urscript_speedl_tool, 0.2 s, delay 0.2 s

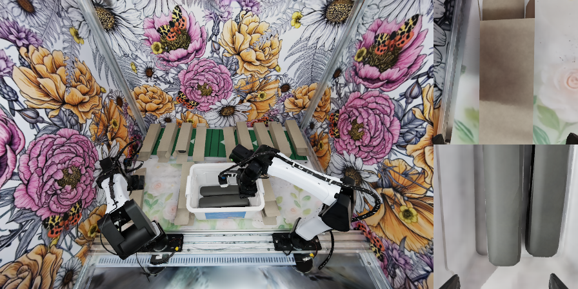R 86 668 338, -24 97 0, -5 -1 100, 66. L -439 736 405, -18 90 39, 98 12 17, 94. Camera 853, -2 74 67, 100 3 0

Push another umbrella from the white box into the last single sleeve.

speedl(in_tool([0.035, 0.017, 0.086, -0.08, 0.37, -0.03]), a=5) # right
rq_move(78) # right
speedl(in_tool([-0.068, -0.004, 0.030, 0.00, 0.14, 0.07]), a=5) # left
rq_move(0) # left
